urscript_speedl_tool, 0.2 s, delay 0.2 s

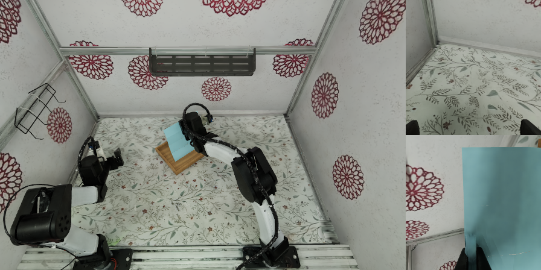R -90 690 661, -40 37 84, 24 92 -29, 8. L -426 754 527, -16 29 94, 98 -9 20, 92. Camera 875, 0 77 64, 100 0 0

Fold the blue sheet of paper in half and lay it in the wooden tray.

speedl(in_tool([-0.027, 0.081, 0.103, 0.16, 0.00, 0.04]), a=5) # right
rq_move(255) # right
speedl(in_tool([0.000, 0.000, 0.000, 0.00, 0.00, 0.00]), a=5) # left
rq_move(0) # left
